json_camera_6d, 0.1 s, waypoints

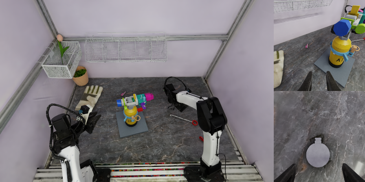R 317 92 987, 52 21 83, 55 65 -52, 82. L -215 132 731, 56 -41 72, 81 47 -36, 23. Camera 878, 0 -63 -77
{"right": {"position": [0.317, 0.092, 0.987], "rotation": [0.652, -0.725, -0.222, 0.552, 0.654, -0.517], "gripper": 0.082}, "left": {"position": [-0.215, 0.132, 0.731], "rotation": [0.185, -0.784, -0.593, 0.807, 0.465, -0.363], "gripper": 0.023}}

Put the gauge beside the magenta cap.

{"right": {"position": [0.319, 0.091, 0.985], "rotation": [0.655, -0.722, -0.221, 0.549, 0.657, -0.517], "gripper": 0.083}, "left": {"position": [-0.214, 0.132, 0.730], "rotation": [0.189, -0.780, -0.597, 0.799, 0.476, -0.368], "gripper": 0.023}}
